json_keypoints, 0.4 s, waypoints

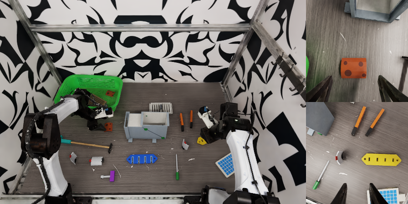R 261 -307 175, 38 17 -91, 42 -91 0, 32. L 388 202 54, 5 -49 -87, -99 -11 0, 71. Camera -108 -57 884, 62 -1 -79, -1 -100 1
{"right": {"points": [215.4, -328.3, 283.9, 249.6, -283.7, 174.7, 271.5, -330.9, 174.7]}, "left": {"points": [382.1, 261.8, 157.8, 343.0, 197.6, 53.8, 433.3, 207.4, 53.5]}}

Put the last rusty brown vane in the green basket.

{"right": {"points": [215.5, -328.1, 284.5, 250.3, -283.5, 175.5, 272.1, -330.5, 175.6]}, "left": {"points": [387.2, 254.3, 131.7, 347.5, 190.2, 27.8, 438.0, 199.9, 27.1]}}
